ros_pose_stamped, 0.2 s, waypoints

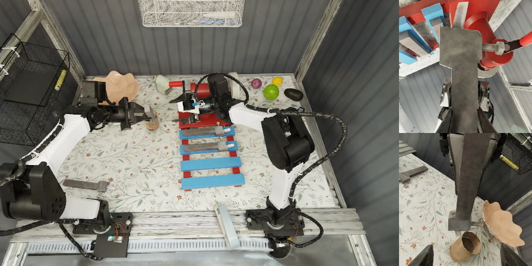R 341 47 214, -3 98 -19, 83 13 54, 61. L 319 140 226, 33 -82 -48, 90 11 43, 24. Camera -177 -38 863, 54 -1 -84, -2 -100 -1
right_pose: {position: {x: 0.3409, y: 0.0470, z: 0.2144}, orientation: {x: -0.355, y: -0.684, z: -0.556, w: 0.311}}
right_gripper: {position: 0.0614}
left_pose: {position: {x: 0.3194, y: 0.1403, z: 0.2265}, orientation: {x: 0.645, y: 0.568, z: -0.171, w: 0.482}}
left_gripper: {position: 0.0244}

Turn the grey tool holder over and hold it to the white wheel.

right_pose: {position: {x: 0.3425, y: 0.0557, z: 0.2183}, orientation: {x: -0.352, y: -0.681, z: -0.561, w: 0.311}}
right_gripper: {position: 0.0618}
left_pose: {position: {x: 0.3216, y: 0.1394, z: 0.2429}, orientation: {x: 0.648, y: 0.545, z: -0.130, w: 0.516}}
left_gripper: {position: 0.0000}
